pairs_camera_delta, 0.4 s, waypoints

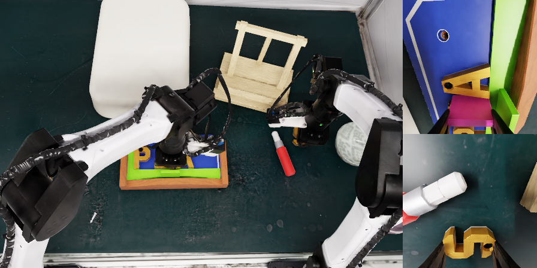R 264 1 932, -7 38 92, 15 -91 38, 53. L -69 50 847, -7 38 92, -1 93 -38, 47. Camera 860, 7 -38 -92

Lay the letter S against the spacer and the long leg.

R: grip=-42 | L: position x=+27 y=-19 z=-38 rotation rx=+2.8 ry=+2.7 rz=-1.9 grip=-44
